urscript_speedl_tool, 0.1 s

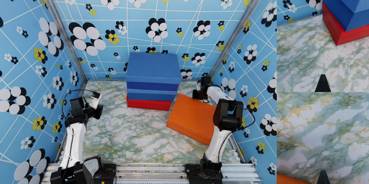R 457 812 613, 7 91 41, 99 -1 -15, 0. L -229 676 435, 35 59 73, 91 -1 -42, 0. Camera 885, 0 77 63, 100 0 0

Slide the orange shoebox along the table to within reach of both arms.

speedl(in_tool([-0.116, -0.069, -0.047, 0.05, -0.13, -0.13]), a=5) # right
rq_move(255) # right
speedl(in_tool([0.000, 0.000, 0.000, 0.00, 0.00, 0.00]), a=5) # left
rq_move(255) # left
